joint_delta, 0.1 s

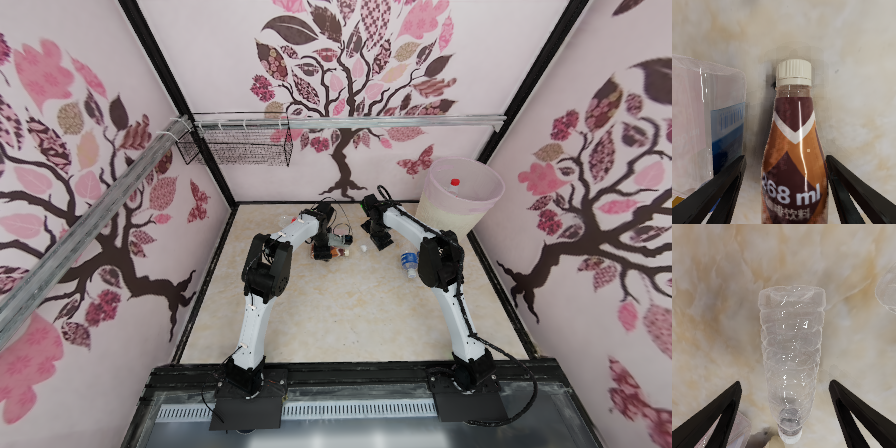R joints 24 142 125 -62 9 84, 489 -117 40, 23 -7 -97, -85 -50 -16, 87. L joints -23 132 106 -52 7 68, 444 91 32, 14 -17 -97, -99 1 -15, 80. Camera -55 59 799, 64 -1 -77, -2 -100 0

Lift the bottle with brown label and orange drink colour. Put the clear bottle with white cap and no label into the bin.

R496527497505500491461 L499519490508498494460
